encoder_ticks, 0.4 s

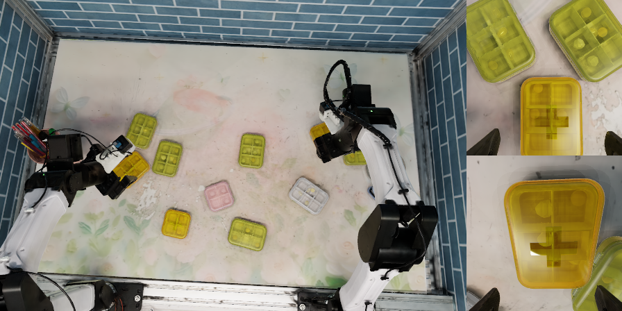R joints 1 124 100 -66 -1 -23, 418 -295 49, 0 3 -100, 40 -92 -3, 81. L joints 7 90 54 -35 23 47, 334 280 66, 33 -35 -88, -70 -71 1, 87. Camera 174 -27 948, 23 1 -97, 5 -100 0
2058,3460,3189,1298,2034,1786,81,2132,3076,2662,1652,2314,2586,87

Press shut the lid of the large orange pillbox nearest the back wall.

2062,3451,3217,1354,2012,1779,82,2132,3076,2662,1652,2314,2586,88
